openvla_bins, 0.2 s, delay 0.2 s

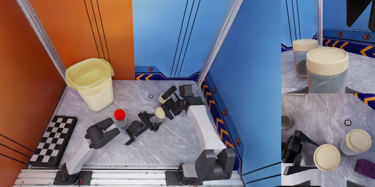R 182 114 826, -40 15 90, 70 -59 41, 73. L 114 178 943, 80 -50 34, 60 61 -52, 71. Camera 881, 0 -64 -77

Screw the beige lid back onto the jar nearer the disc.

127 126 128 130 126 129 255 128 128 128 128 128 128 209
